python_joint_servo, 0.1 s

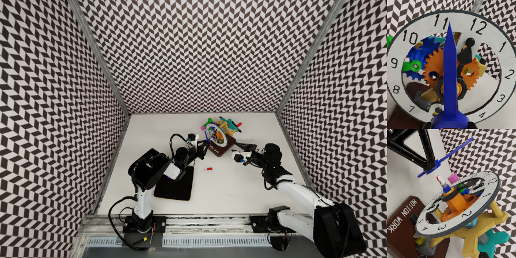R joints 10 64 25 23 -35 -67, 315 -147 187, 68 70 -24, 52 -23 82, 37. L joints -36 111 38 75 12 -22, 373 -3 145, 68 -74 2, -69 -62 37, 27. Camera -120 56 881, 63 1 -78, 0 -100 -2
right.servo_j([0.179, 1.112, 0.443, 0.395, -0.610, -1.176])
right.gripper.move(0.037)
left.servo_j([-0.621, 1.942, 0.661, 1.311, 0.203, -0.376])
left.gripper.move(0.027)

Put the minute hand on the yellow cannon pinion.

left.servo_j([-0.626, 1.952, 0.677, 1.298, 0.195, -0.379])
left.gripper.move(0.000)
